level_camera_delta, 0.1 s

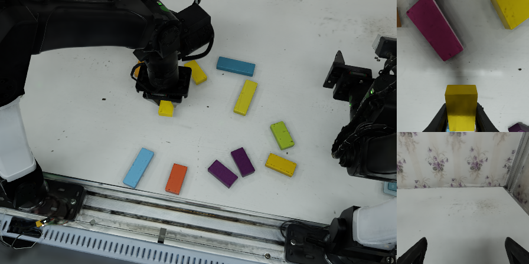R 329 589 443, 21 18 96, 98 0 -21, 91. L -69 667 395, 0 100 -1, 99 0 -13, 29. Camera 720, 0 90 43, 100 0 0

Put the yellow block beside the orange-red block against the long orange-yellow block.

R500500500 L473490515501505500489
